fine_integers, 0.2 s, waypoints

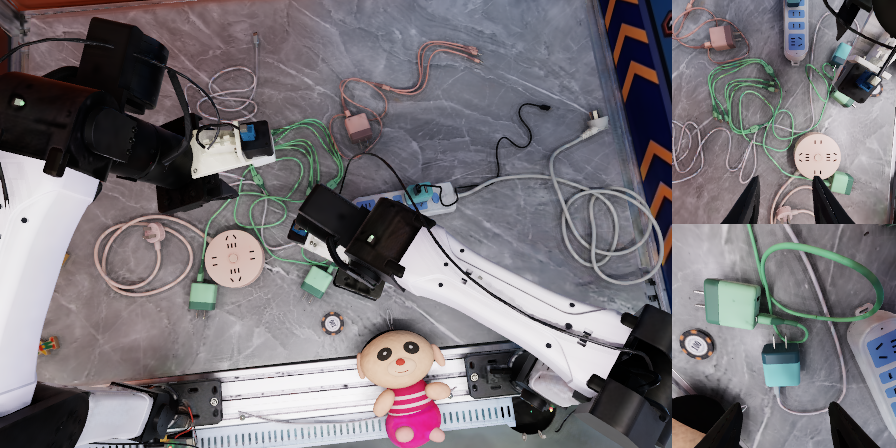R 199 -45 93, 0 4 -100, 90 -43 -2, 60. L 310 129 232, 2 -41 -91, -100 -8 2, 38. Camera 139 5 768, 18 -2 -98, -9 -100 0
19883,-4457,9287,-26226,-16639,-326,6046,30966,12920,23177,20638,-19078,4283,3760

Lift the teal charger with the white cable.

19523,-4059,7711,-26120,-17352,-8,6042,31079,12953,22947,20658,-19045,4105,3786
